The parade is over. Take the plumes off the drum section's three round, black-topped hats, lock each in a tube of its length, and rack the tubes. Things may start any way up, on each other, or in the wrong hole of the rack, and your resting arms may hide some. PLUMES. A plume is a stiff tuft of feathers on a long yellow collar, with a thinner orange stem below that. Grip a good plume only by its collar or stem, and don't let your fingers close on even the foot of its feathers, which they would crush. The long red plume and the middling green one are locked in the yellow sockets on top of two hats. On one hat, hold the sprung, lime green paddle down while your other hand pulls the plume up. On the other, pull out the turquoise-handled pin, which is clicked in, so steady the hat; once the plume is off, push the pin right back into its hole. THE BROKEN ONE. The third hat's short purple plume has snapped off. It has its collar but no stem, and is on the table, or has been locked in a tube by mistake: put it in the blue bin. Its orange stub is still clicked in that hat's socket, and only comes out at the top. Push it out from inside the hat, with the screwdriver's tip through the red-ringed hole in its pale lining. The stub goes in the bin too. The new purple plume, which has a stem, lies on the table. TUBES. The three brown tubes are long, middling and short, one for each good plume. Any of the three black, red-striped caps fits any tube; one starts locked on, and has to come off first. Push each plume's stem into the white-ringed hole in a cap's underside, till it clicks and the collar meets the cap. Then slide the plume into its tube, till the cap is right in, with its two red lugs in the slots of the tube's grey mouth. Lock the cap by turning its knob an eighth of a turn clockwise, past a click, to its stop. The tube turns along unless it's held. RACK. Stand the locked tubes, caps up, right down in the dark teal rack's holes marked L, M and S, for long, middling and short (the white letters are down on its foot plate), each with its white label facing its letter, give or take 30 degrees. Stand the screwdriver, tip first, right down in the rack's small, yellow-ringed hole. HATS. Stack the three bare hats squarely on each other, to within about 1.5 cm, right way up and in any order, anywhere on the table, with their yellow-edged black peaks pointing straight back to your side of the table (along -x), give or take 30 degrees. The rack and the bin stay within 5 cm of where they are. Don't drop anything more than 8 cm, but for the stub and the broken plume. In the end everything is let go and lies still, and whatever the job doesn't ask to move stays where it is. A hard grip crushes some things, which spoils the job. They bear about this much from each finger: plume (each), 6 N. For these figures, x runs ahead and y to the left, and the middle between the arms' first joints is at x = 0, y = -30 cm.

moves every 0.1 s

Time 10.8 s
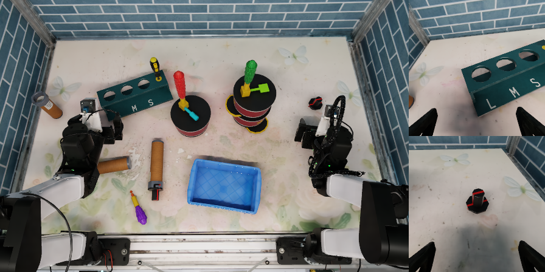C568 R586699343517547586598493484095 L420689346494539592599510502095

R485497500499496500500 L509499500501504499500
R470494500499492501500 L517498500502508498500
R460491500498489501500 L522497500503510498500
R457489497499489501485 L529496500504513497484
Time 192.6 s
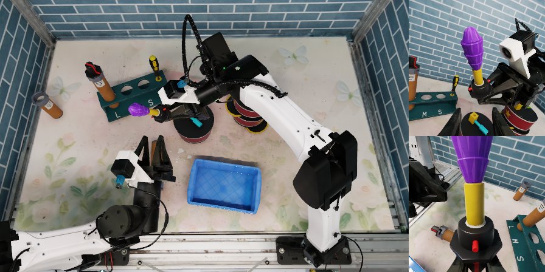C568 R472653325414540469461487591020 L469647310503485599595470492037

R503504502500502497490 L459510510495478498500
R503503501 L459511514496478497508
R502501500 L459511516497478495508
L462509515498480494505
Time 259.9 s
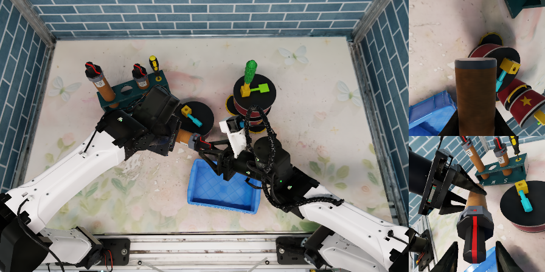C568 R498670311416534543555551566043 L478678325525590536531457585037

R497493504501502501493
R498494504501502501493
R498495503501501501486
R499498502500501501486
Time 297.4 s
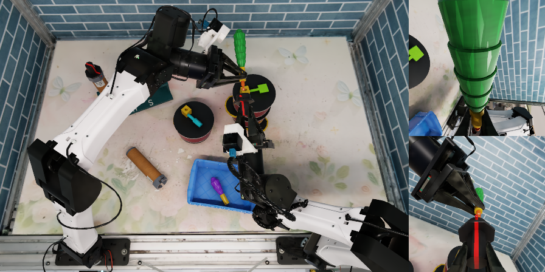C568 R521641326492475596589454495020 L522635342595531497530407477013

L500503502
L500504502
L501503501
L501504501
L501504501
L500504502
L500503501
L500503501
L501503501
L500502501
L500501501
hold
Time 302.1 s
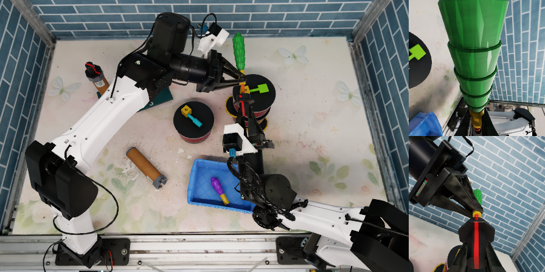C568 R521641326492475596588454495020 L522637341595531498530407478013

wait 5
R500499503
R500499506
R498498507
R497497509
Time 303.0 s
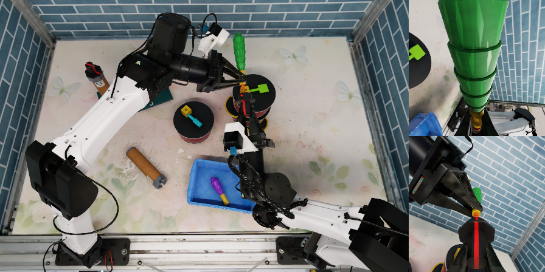C568 R522642327493475597588454495020 L522637341595531498530407477013

R495495510
R495493510 L499499498
R495492511 L499499497
R495492512 L500499494
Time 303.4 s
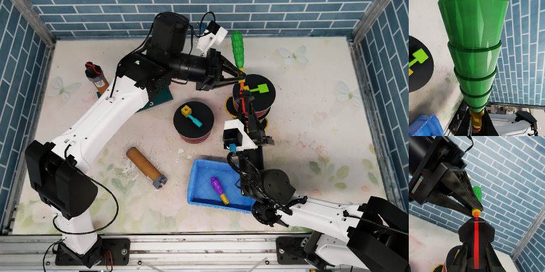C568 R522642328492476597588453495020 L521637343595531501530408477013

R496491512 L501499493497502500500
R496491513 L502500491497502500500
R497490513 L503500489497503500500
R497490514 L503499488497504500500
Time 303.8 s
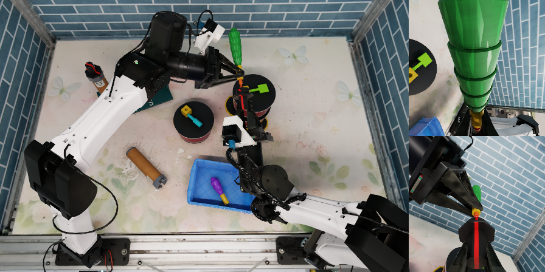C568 R521642330491476597588453496020 L520637345595531504531408477013

R500500500500500500490 L504499486496505500500
R500500500 L504500484496505500500
L505500483496506500500
R501498501 L505498484497506499500
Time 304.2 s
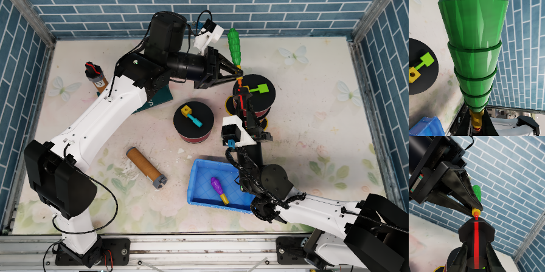C568 R521643331491476597588453497020 L520638345595532504532408478013

R501498501 L505497485497506499500
R501498501 L505497485497506499500
R501498501 L504497489498504499500
R501497501 L503497493498503500500
R501497501 L502497496499503500500
R501498501 L501497499
R501498502 L501498502500501500500
R502499502 L501499505
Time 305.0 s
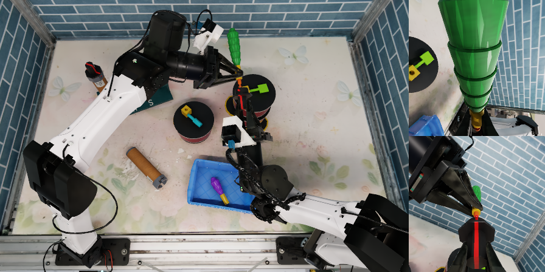C568 R521642330491476597588453497020 L520637345595532504532408479013

R502499502 L500500508501500499500
R502499502 L500500508
R502499502 L501500508
R501499502 L500501508
R501499502 L501501508
R501499502 L501501508
R501499502 L500500508
L501501508
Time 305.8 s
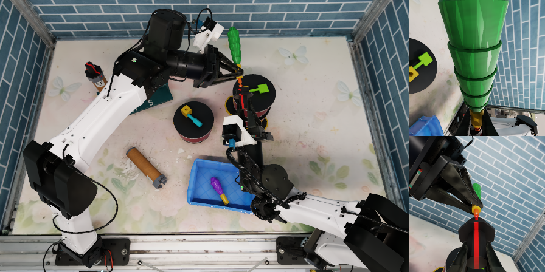C568 R521643331492476597588453496020 L520636345595532504532408478013

L500503507
R498499499 L499504506
R498498499 L498503506
R498497499 L499502505
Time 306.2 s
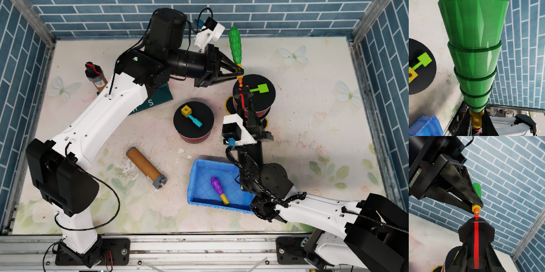C568 R522643331492477597588452496020 L520637345595531502531407478013

R498497498 L499502505
R498497498 L499502505
R498497498 L499502505
R499497499 L499502504
R499497499 L499502504
R500497499 L499501504
R499498499 L499501503
L500501503
L500501502
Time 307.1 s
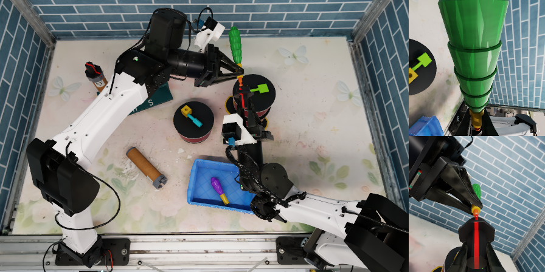C568 R522643331492477597588453495020 L520637346595531502530407478013

L500501502
L500501503
L499501503
L499501502
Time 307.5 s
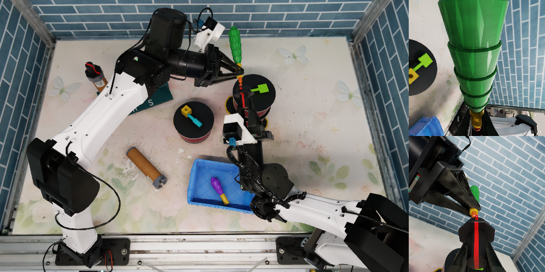C568 R522642331493476597588454495020 L520637346595531503531407478013

R499502500
hold
hold
hold
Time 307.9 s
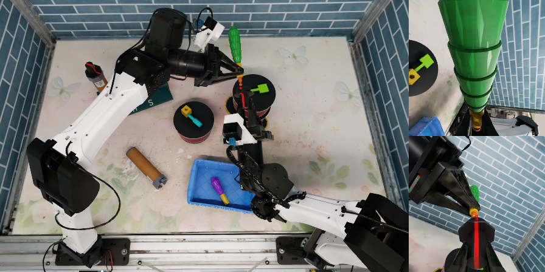C568 R522642331493476597588454495020 L520637346595531504531408478013

hold
L503500499499503501500
L506502498497505501500
L507502498496505501500
L504501495496505501500
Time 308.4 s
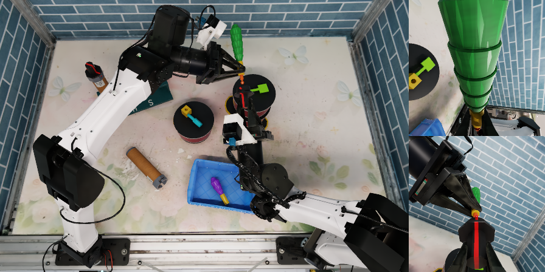C568 R522642331492476597588453495020 L521638348594533503532408478013

L502499492496505500500
L501496492497504499500
L501496492498504499500
L501496492498504499500
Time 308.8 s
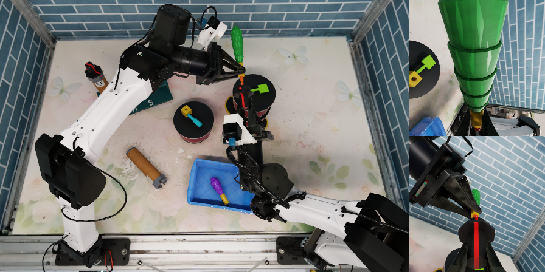C568 R522642331492476597588453495020 L521639348594533501533408479013

L501496493498503499500
L501497496
L501499497
hold
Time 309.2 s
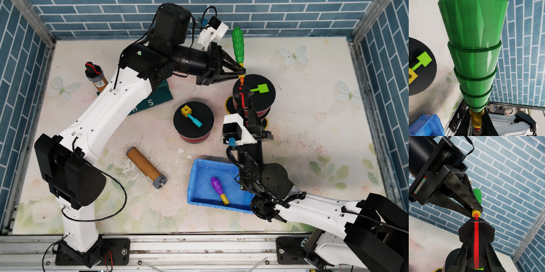C568 R522642331492476597588453495020 L521638346595532499531407479013

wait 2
R500500503
R500499505
R500498506
R500496508
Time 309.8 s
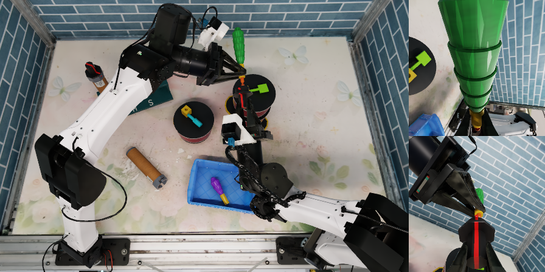C568 R521643331491476597588452496020 L522638346595532498531407479013

R500495510
R500495510
R500495511 L501501498
R500494512 L501502497
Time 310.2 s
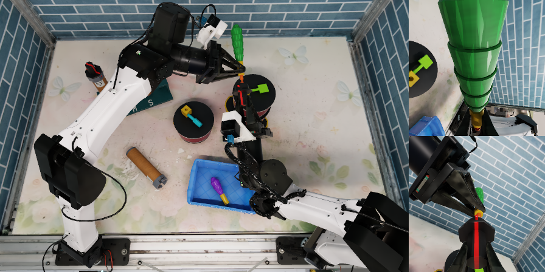C568 R521642333491476597587451497020 L521637348595532501532408478013

R500494511 L502502496
R500493512 L502502494498503500500
R501493513 L503503492498503500500
R501493512501501503490 L503503491498503500500
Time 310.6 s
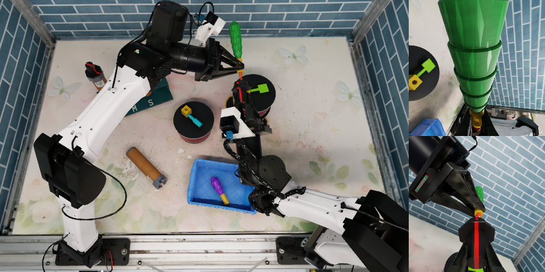C568 R520642335490477597587451497020 L520637350595532503532408477013

R500500500500500500490 L504504489497504500500
R500500500 L504504487496505501500
L504504486496505501500
R502500501 L504504486496505500500
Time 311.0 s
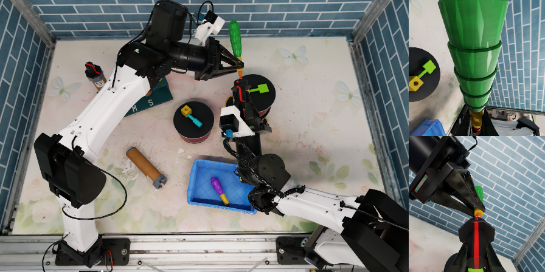C568 R520642335491477597587451497020 L520637350595532504532408477013

L504504486496505500500
L504504486496505500500
L503503490497504500500
L503502494498503500500
L502501497
L501500500499502500500
L501499502
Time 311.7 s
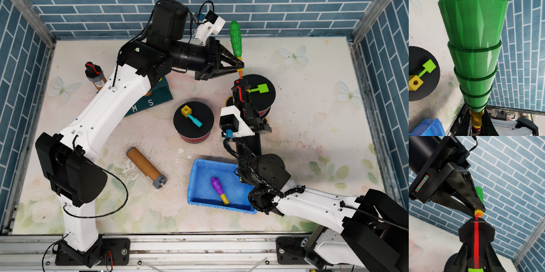C568 R520642335491477597587451497020 L520637350594533503533408479013

L499498505501500500500
L499497507
L498497507
L498497507503499499500
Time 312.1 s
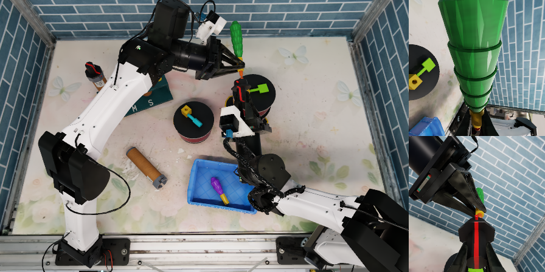C568 R520642335491477597587451497020 L521637350594533501533408480013

L498497506504499499500
L498497506504499499500
L498497506504499499500
L498497506504499499500
L498497506504498499500
L498497506503498499500
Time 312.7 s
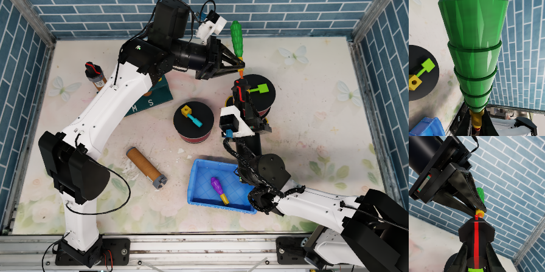C568 R520642335490477597587451497020 L521636350595533501532408479013

L498498506503498499500
L497499506502498500500
L497500506502498500500
L497500506
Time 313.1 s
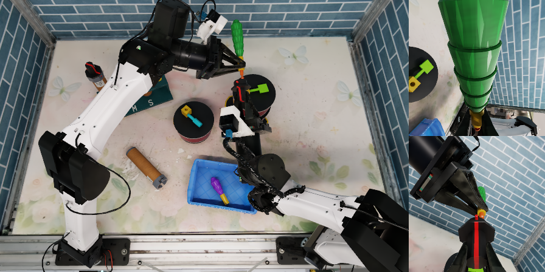C568 R520642335490477597587451497020 L521636350595532501531408478013

L497500505
L498500504
L498501503
L499501502
L499501502
L499500502
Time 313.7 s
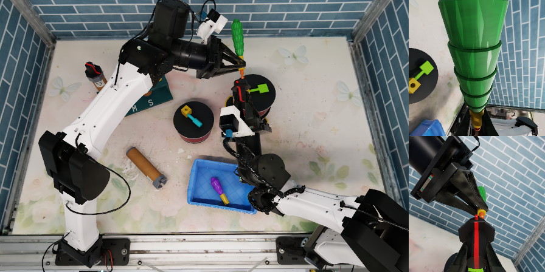C568 R520642335490477597587451497020 L521636351595532501531408477013

hold
hold
hold
hold
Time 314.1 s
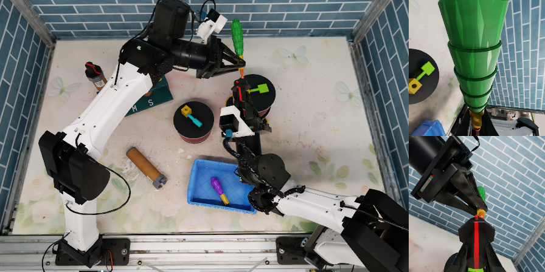C568 R520642335490477597587451497020 L521636351595532502532408477013

hold
L498502499497501500500
L497504498495501500500
L496505498494502500500
L496505498494502500500
L498505497494502500500
L499504496495503499500
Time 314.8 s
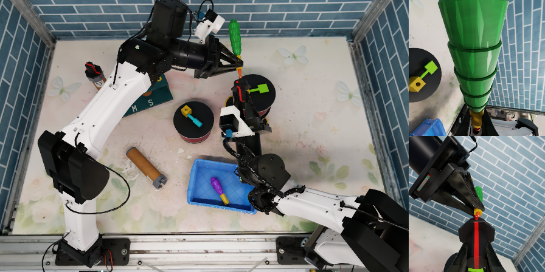C568 R520642335490477597587451497020 L520637351594533502533408479013

L500503496496503499500
L500503496496503499500
L500503497496502499500
L500503497496502499500
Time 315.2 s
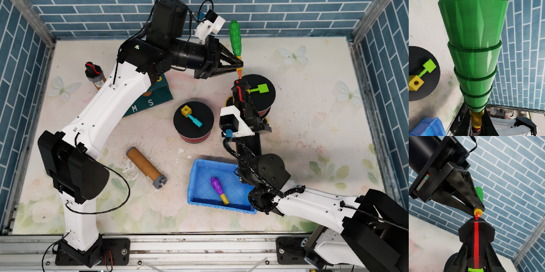C568 R520642335490477597587451497020 L520637351595532501531407479013

L500504498497501500500
L501504499
L501505500
L501504501
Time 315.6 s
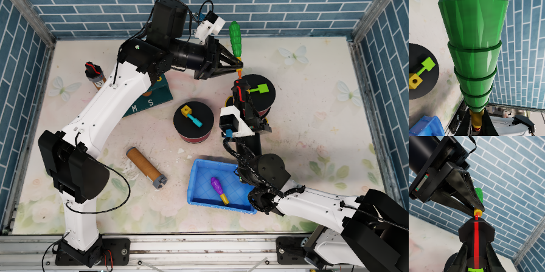C568 R520642335490477597587451497020 L520637350595532499531407481013

L500503500
L500501500
hold
L501500497
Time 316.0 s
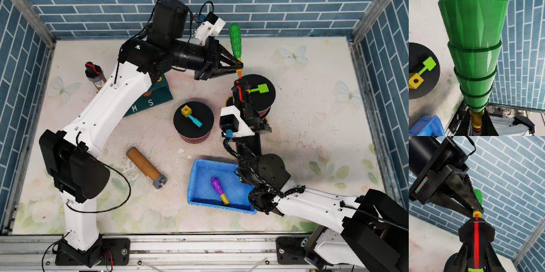C568 R520642335490477597587451497020 L520638350595532499531407482013

L501501494500501499500
L501500494
R500498500 L501495491
R500495500 L501493488
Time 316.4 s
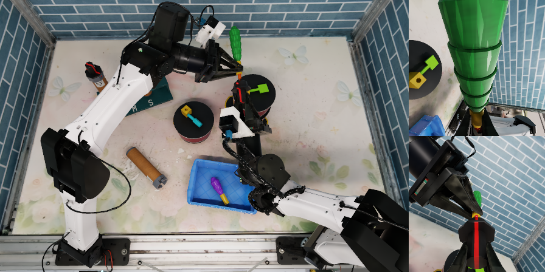C568 R520644335490478597586450497020 L520641350595531498531406483013

R499494500 L500492488
R500494500 L499492487
R500494500 L500493484
R500494500 L500494483
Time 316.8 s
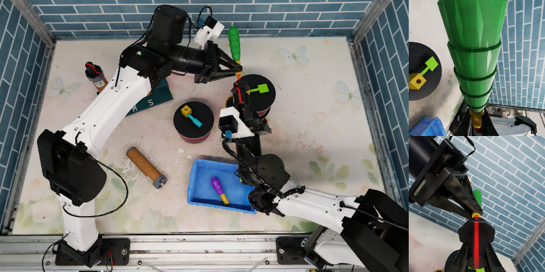C568 R520644335490478597586449498020 L520640350595530500530406481013

R501494500 L501495481
R501494500 L503497480
R502494501 L503497482
R502495501 L503497483
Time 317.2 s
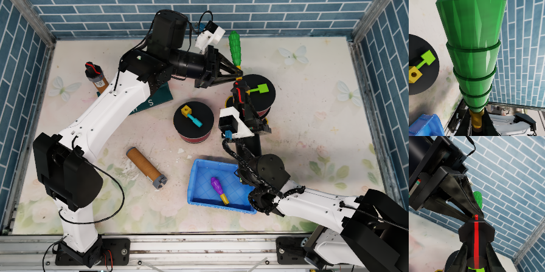C568 R520643335490478597586450498020 L520640347595530499529406482013

R501495500 L502497485
R501495500 L501497485
R501496500 L501497488
R500497500 L501497491
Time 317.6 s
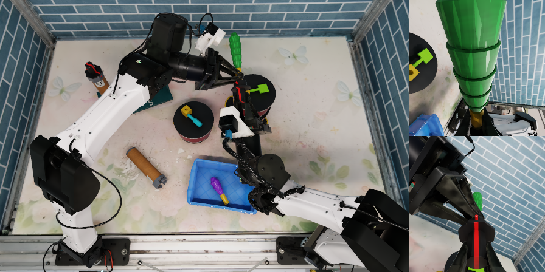C568 R520643335490478597587450497020 L520640345596529499529406481013

R501498500 L501497494
R501498500 L500497497
L500497500
L500497500
hold
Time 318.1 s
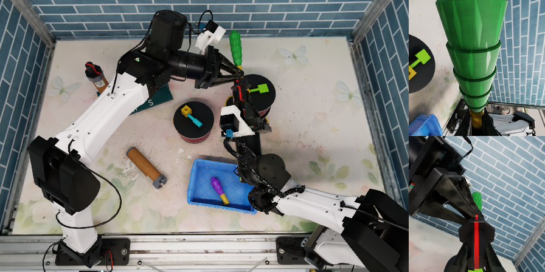C568 R520641335490476597588452497020 L520638345596529499528406480013

R500505500 L501503499499499503500
R500505500 L501504499499499503500
R500505500 L501504500499499503500
R500505500 L501504500
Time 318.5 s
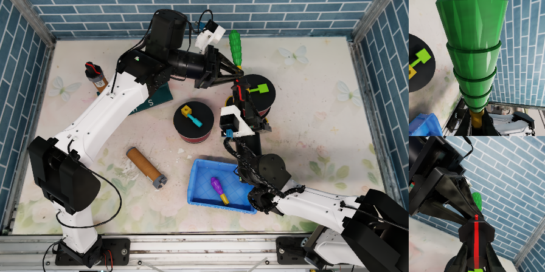C568 R520641335490475596588452497020 L520638345595530499529406481013

R500505500 L501504500
R500505500 L501504500
R500505500 L501504500
R500504500 L501503500
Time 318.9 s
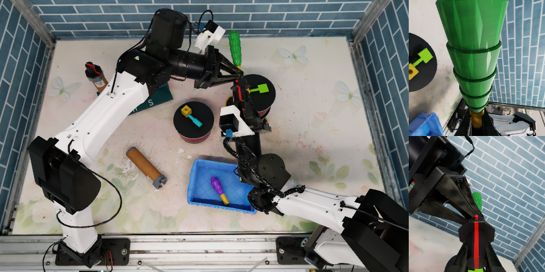C568 R520641335490476597587452497020 L520638345595531499531407481013

R500503500 L501502500
R500503500 L501502500
R500503500
R500502500
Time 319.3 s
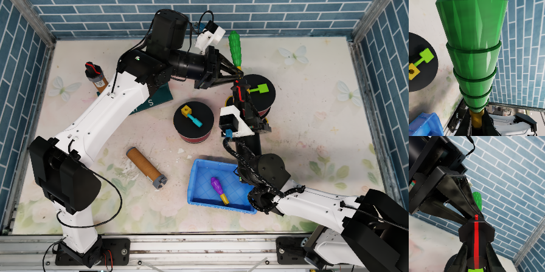C568 R520642335490477597587451497020 L520639345595532500531407482013

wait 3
L501499498
L501499495
L501499494
L501500492
L501499490
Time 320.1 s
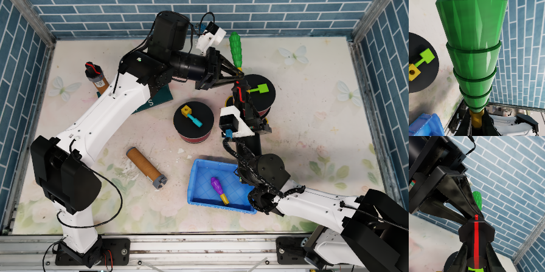C568 R520643336491478597587450497020 L521640345595532500531407481013

R499498500 L500497489
R499496499 L500495487
R499495499 L500494486
R499495499 L500494486
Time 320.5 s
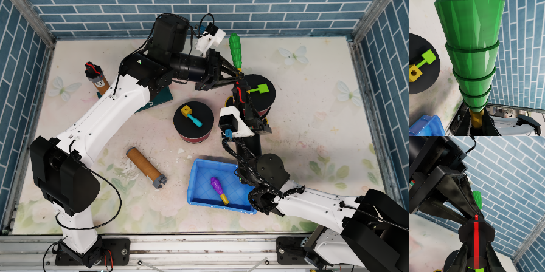C568 R520643336491479597586450497020 L521641345595532501532407481013

R499495499 L500495486
R499495499 L500494489
R499495499 L500493492
R500496500 L500493495
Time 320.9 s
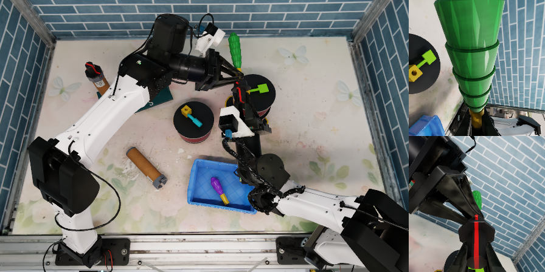C568 R520643335491478597587450497020 L520640345595532502532407481013

R500496500 L500492497
R500497500 L500494497
L501496497
R500502501 L501499498
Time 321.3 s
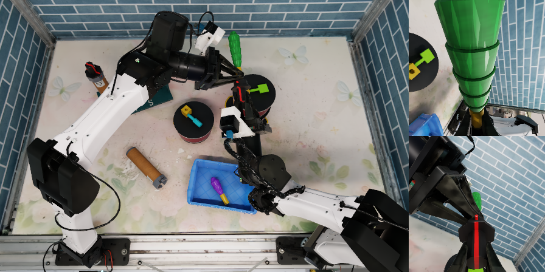C568 R520642335490476597587452497020 L520639345595532502532407481013

R500502501 L501499498
R500502501 L501499498
R500502501 L501499498
R500502501 L501499498
R500502501 L501499498
R500502501 L501499498
